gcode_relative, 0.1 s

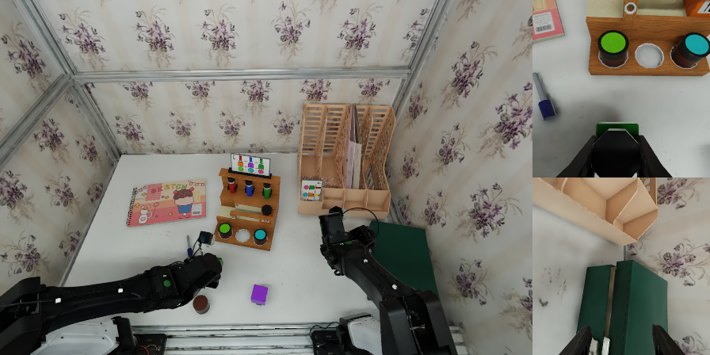R 272 -384 105, 48 -70 -52, -1 -60 80, 51. L 214 85 80, 68 -19 -70, -23 -97 4, 34. Camera -127 -76 873, 65 -1 -76, -2 -100 0

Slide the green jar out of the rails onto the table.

T1 G91 G1 X0.0 Y0.0 Z0.0 A0.0 B0.0 C0.0 S51.9
T2 G91 G1 X-0.4 Y0.2 Z-0.8 A0.0 B0.0 C0.0 S0.0
